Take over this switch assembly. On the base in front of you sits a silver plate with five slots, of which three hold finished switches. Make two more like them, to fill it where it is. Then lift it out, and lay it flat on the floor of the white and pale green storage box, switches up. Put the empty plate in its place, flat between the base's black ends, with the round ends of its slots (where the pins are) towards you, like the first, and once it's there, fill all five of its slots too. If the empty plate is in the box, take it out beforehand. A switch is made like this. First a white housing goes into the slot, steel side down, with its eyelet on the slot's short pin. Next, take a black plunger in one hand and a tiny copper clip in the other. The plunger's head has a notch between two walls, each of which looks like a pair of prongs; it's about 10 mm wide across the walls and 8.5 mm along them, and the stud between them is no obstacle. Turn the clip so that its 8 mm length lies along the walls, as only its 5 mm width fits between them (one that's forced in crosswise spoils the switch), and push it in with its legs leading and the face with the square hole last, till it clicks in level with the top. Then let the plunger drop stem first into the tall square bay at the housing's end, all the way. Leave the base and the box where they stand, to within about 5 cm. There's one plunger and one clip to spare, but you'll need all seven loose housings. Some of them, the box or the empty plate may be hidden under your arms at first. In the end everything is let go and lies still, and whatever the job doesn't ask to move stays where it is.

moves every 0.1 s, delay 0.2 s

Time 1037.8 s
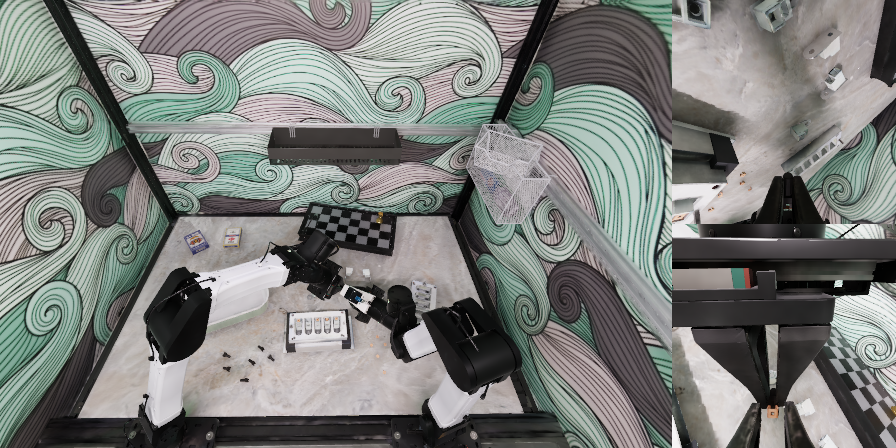C546 R504686362428521566551451571017 L504689367551582525548449572007

hold
R500499500
R500499499
hold
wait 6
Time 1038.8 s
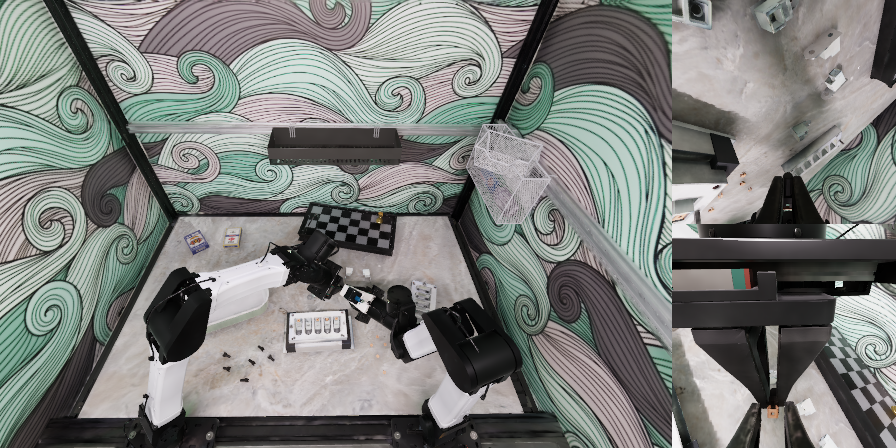C546 R504686361428521566551451571017 L504689366551583525548449572007

hold
hold
hold
hold
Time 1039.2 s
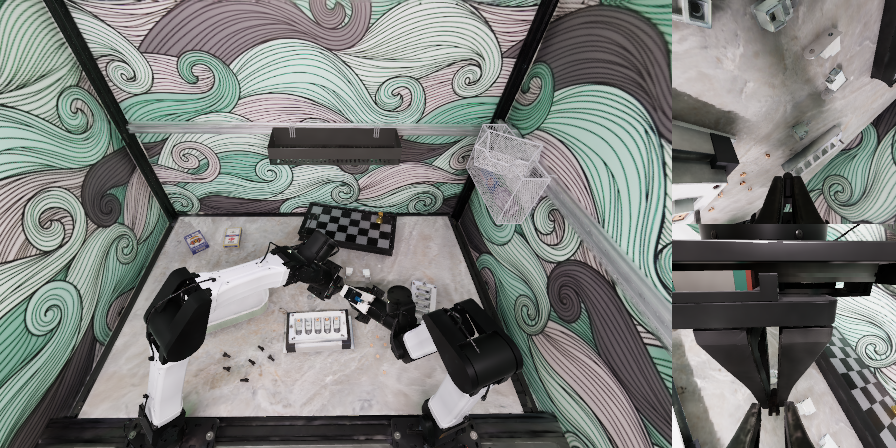C546 R504686361428521566551451571017 L504689366551582525548449572007

hold
hold
hold
hold
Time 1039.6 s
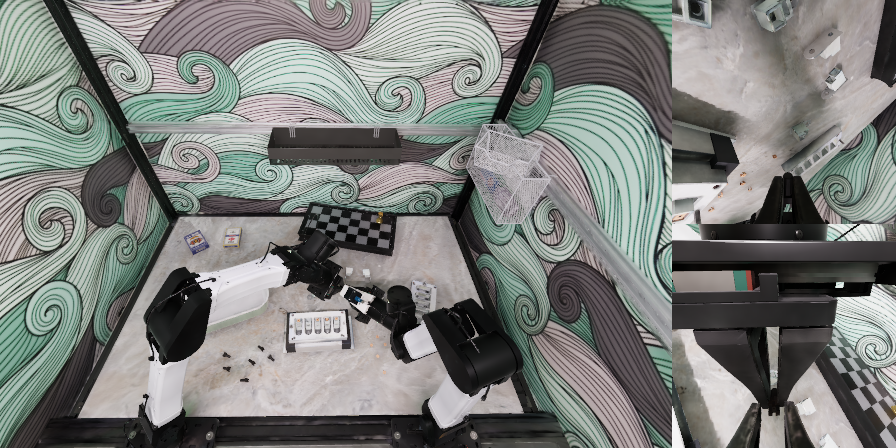C546 R504686361428521566551451571017 L504689366551582525548449572007

hold
R502499500
R503498499
R503498499
R503500500
R503502500
R503503500
R503504500
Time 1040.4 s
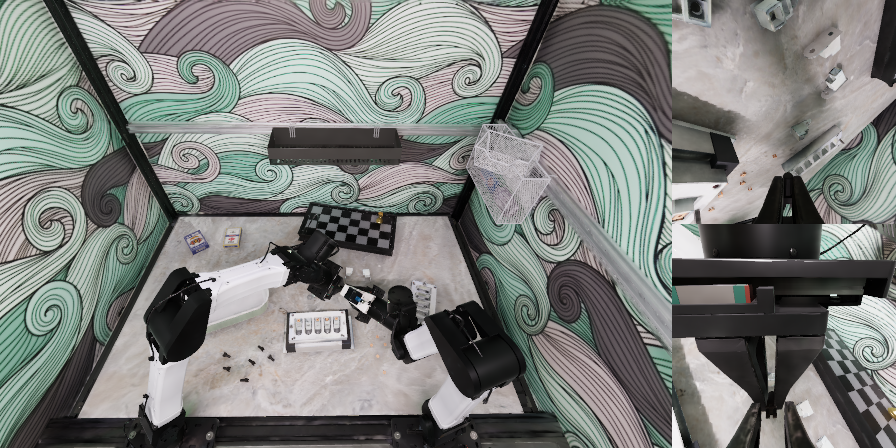C546 R504685361428520566551450570017 L504689366551582525548449572007

R503503500
R502503500
R501503499
R501503500
R501503500
R502503501
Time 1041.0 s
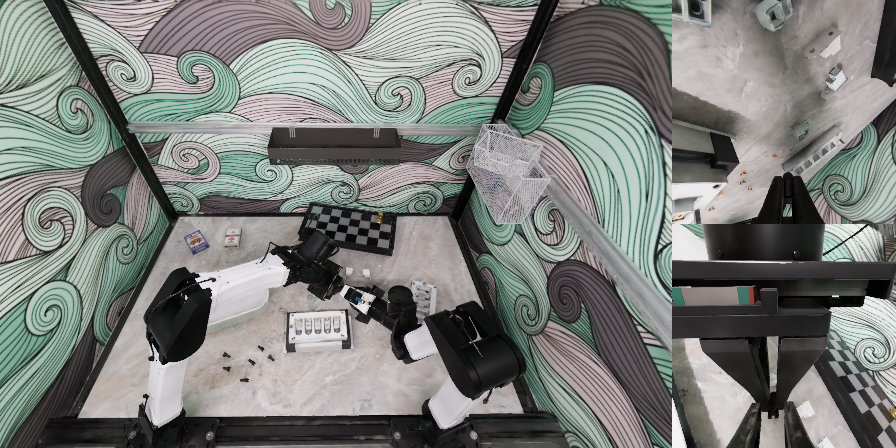C546 R504685360427520566550450571017 L504689366551582525548449572007

R502503501
R501502501
R501502500
hold
hold
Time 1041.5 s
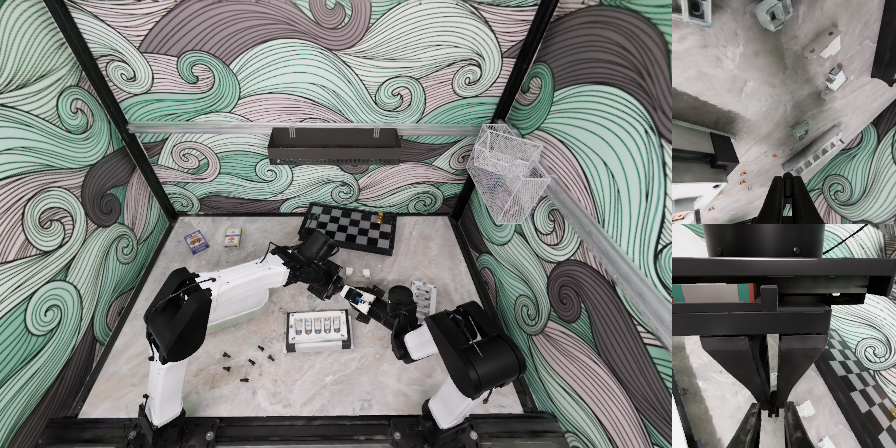C546 R504686360428521566550451571017 L504689366551582525548449572007

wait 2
R501502502
R501502503
R501502502
hold
R499499502
R499499502
R500498502
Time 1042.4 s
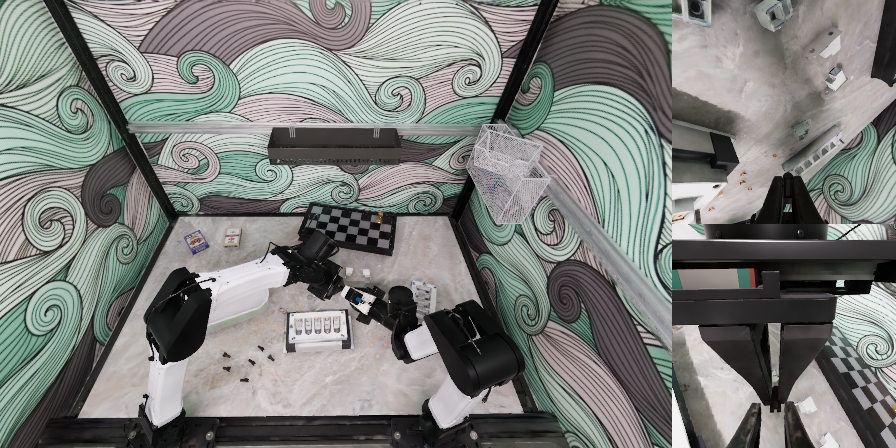C546 R504687361428522566550451571017 L504689366551582525548449572007

R499497502
R499496502
R499497501
R499497501
R499497501
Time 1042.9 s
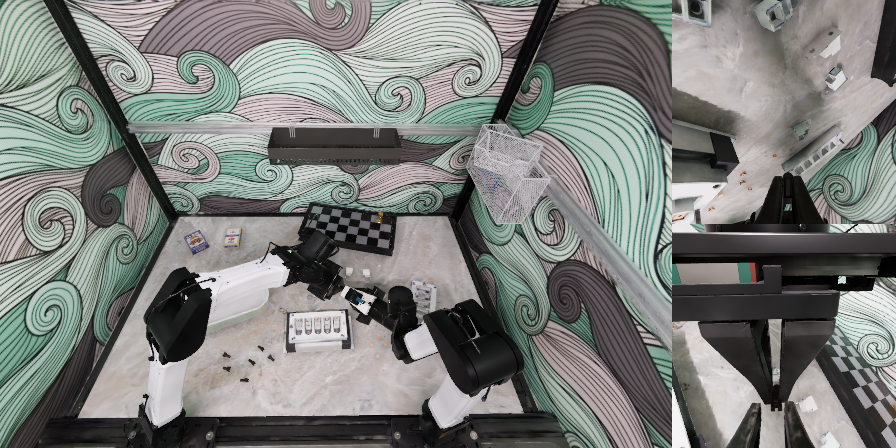C546 R505687361428522566550451571017 L504689366551582525548449572007

R499498501
hold
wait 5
R504512490493499498500
R509523481486499496500
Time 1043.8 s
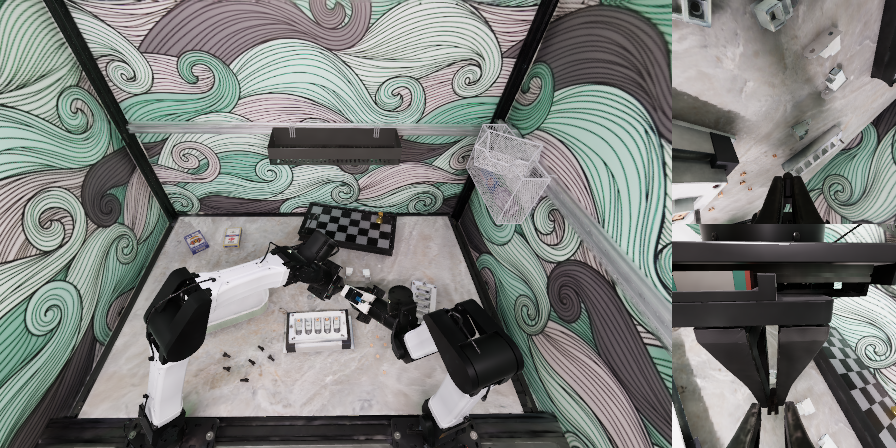C546 R504686361428521566550451571017 L504689366551582525548449572007

R509523480486498497500
R515517473483497493500
R518513467479496488500
R523510461477495485500
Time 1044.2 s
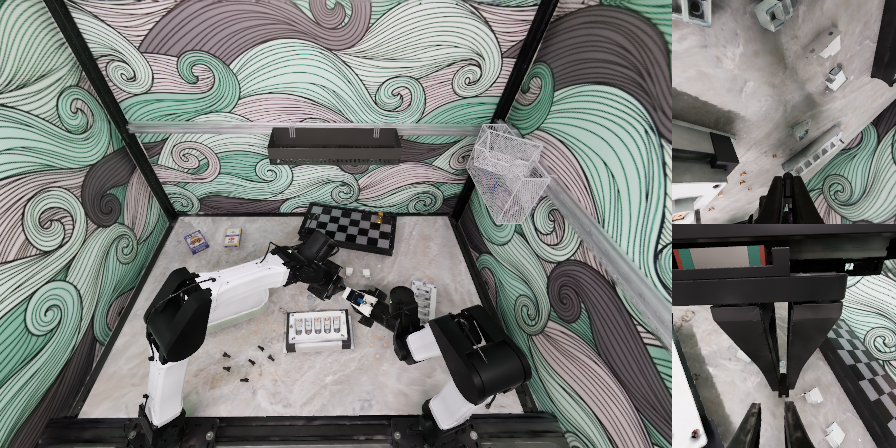C546 R508689357429531563548456576017 L504689366551582525548449572007

R524516458474495483500
R525527458472495481500
R525532456471495480500
R523527460475494481500
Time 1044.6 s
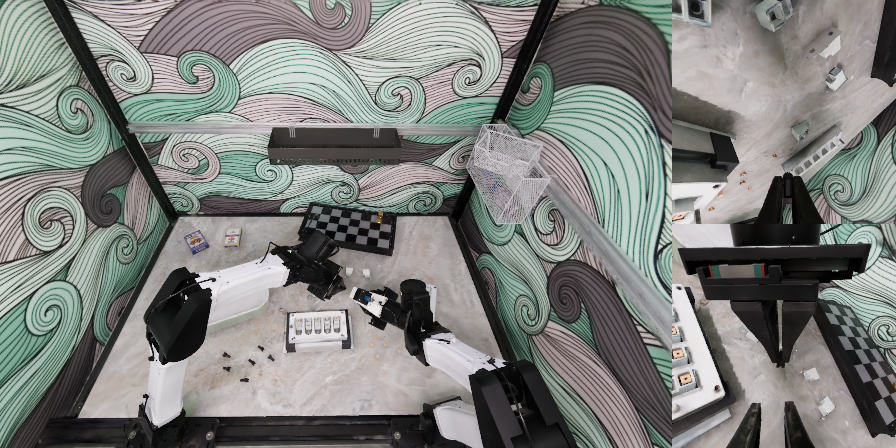C546 R514685351433545558541458581017 L504689366551582525548449572007

R523520464480494482500
R522519468482494482500
R522519470483494482500
R521522472482494482500
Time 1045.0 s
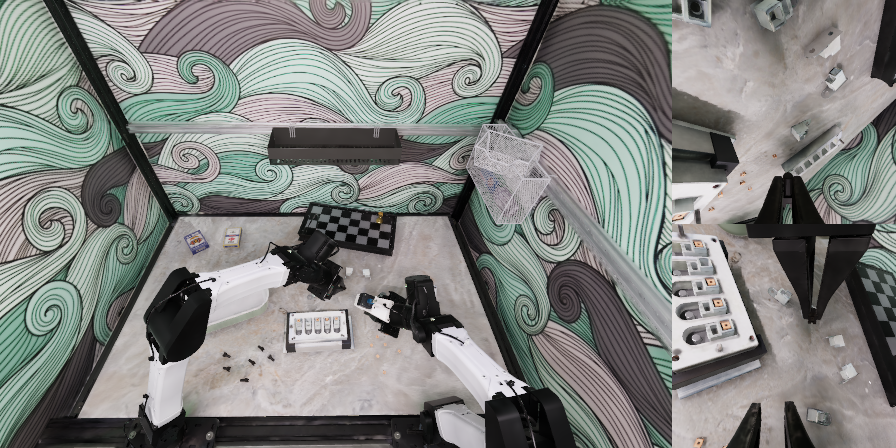C546 R521689344440565546531466589017 L504689366551582525548449572007

R521526472481495482500
R520532471479496481500
R520534470478496480500
R515525475483497485500
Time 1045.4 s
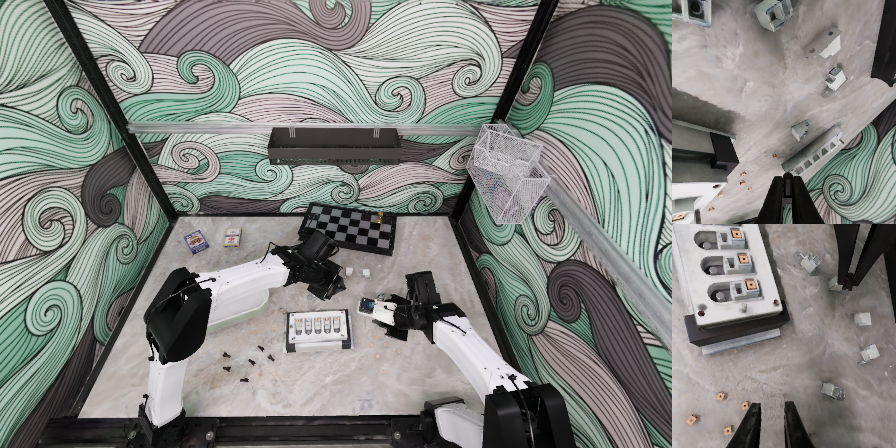C546 R526694340450580533521474594017 L504689366551582525548449572007

R513523478485497486500
R510521480486497487500
R509522482486497487500
R508516484488498490500
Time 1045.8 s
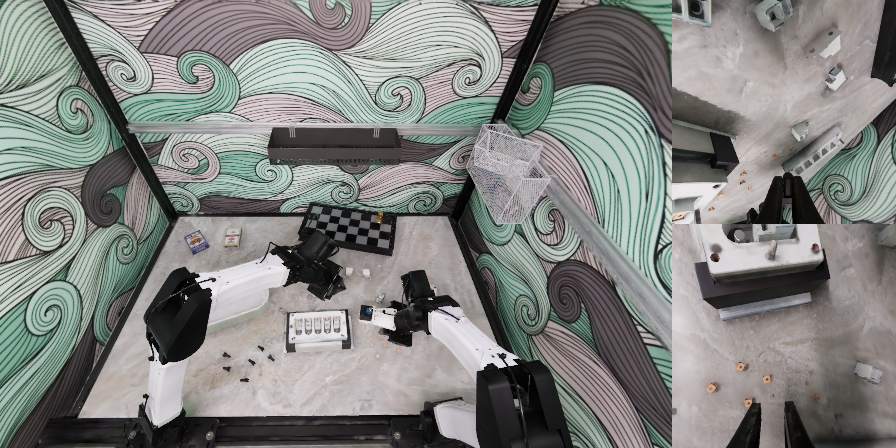C546 R530701336461590521516484597017 L504689366551582525548449572007

R507513486490498492500
R505511487491498493500
R504512487490498493500
R503512487490498493500
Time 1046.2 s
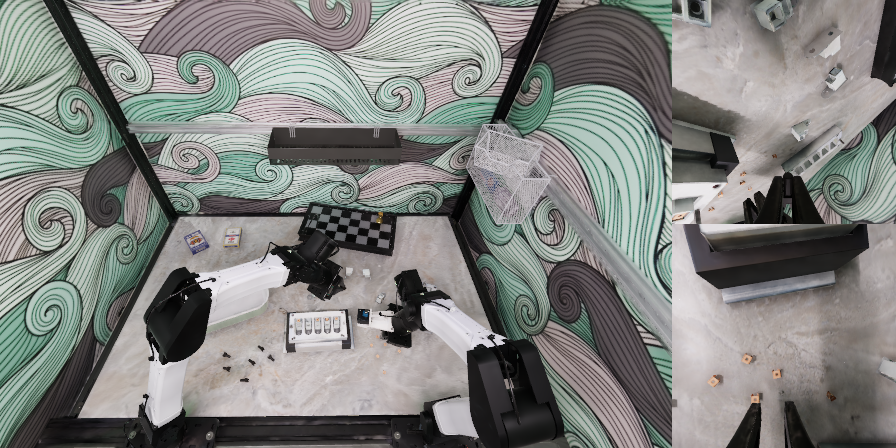C546 R531705335468594515514489598017 L504689366551582525548449572007

R504511487490498493500
R504511487491498493500
R504509486491499493500
R503506486492499495500
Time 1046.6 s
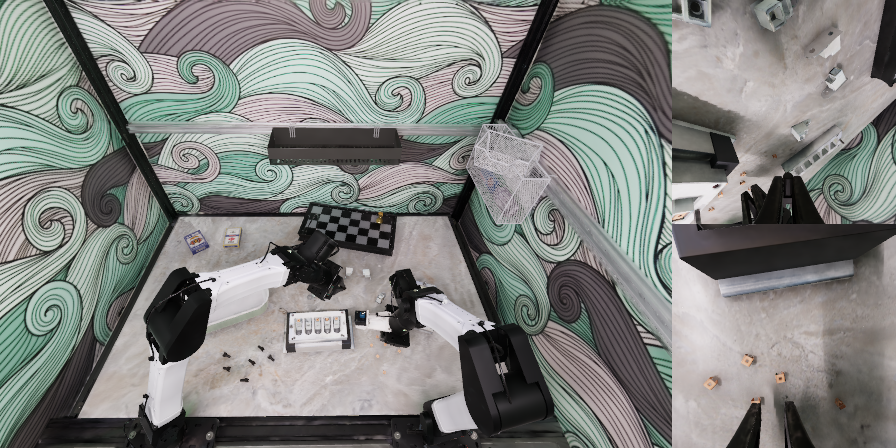C546 R532708335473596509512494599017 L504689366551582525548449572007

R503504487493500496500
R504502487494500497500
R503502487494500497500
R503502487494500498500
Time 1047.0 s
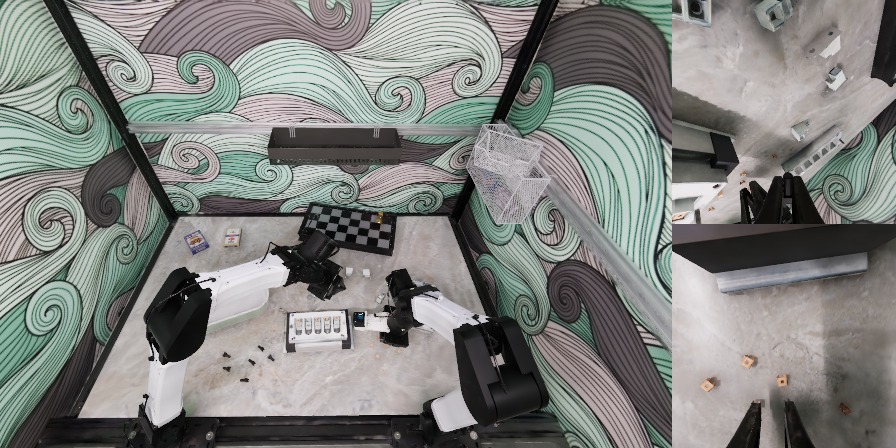C546 R532710335476597508510495599017 L504689366551582525548449572007

R503502487494500498500
R502502488495500498500
R502502491496500499500
R501501495
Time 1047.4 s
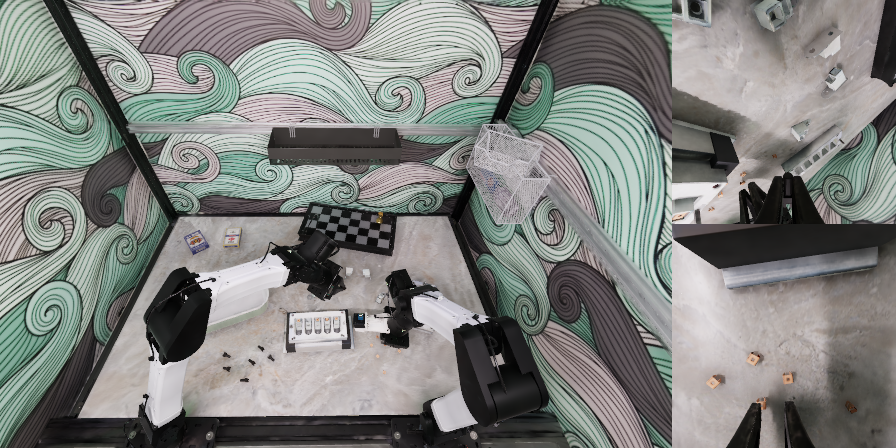C546 R532710333477597505510497599017 L504689366551582525548449572007

R501501497
hold
hold
hold
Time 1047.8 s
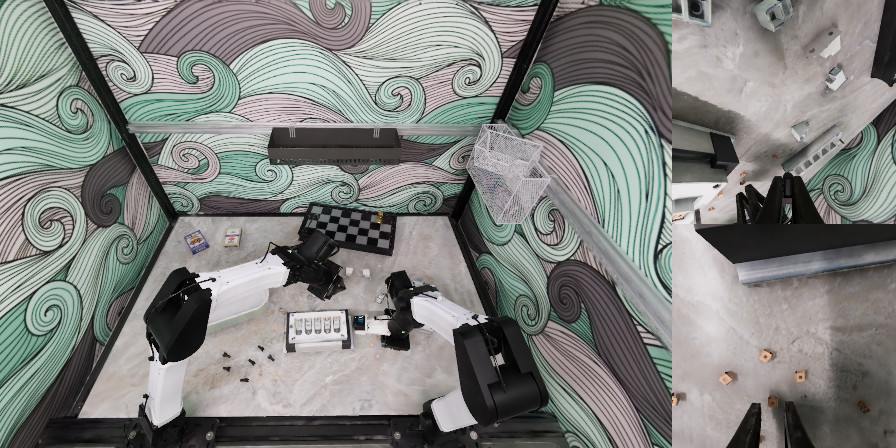C546 R533710331478597503510499600017 L504689366551582525548449572007

R500503500500502500500
R501506500499503500500
R501509500499504500500
R502510500499504500500
R502508500500503500500
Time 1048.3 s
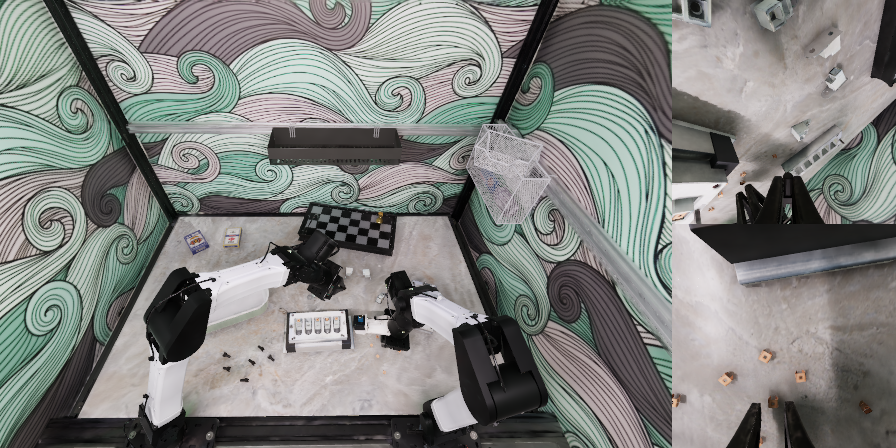C546 R533711331478598502512501599017 L504689366551582525548449572007

R501506500
R501504500
R501504499
R501504499
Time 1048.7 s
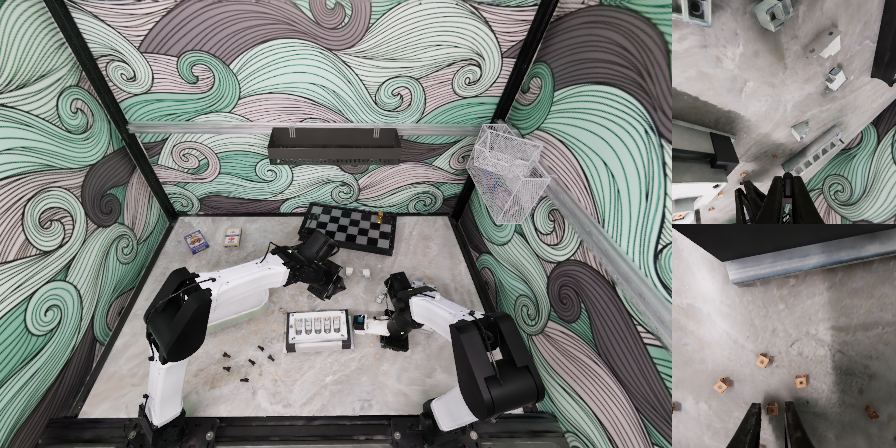C546 R532712332478597502514501599017 L504689366551582525548449572007

R501504498
R501503499
hold
hold
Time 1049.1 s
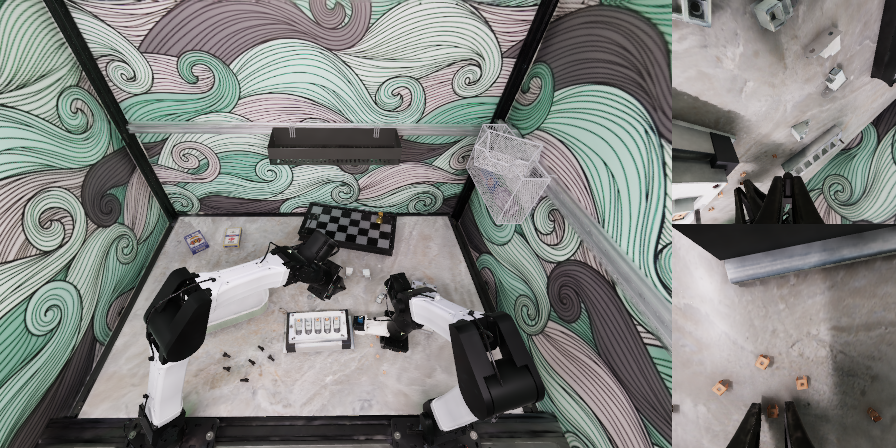C546 R533713331478598502514501599017 L504689366551582525548449572007

hold
hold
hold
R501498499
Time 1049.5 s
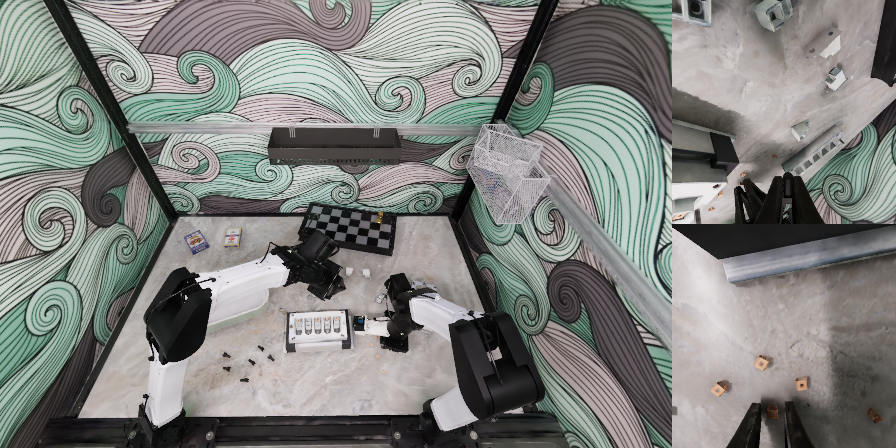C546 R533713331478598503514501599017 L504689366551582525548449572007

R501496499
R501496499
R501496499
R501497500
R501498500
R500499501
R500499501
hold
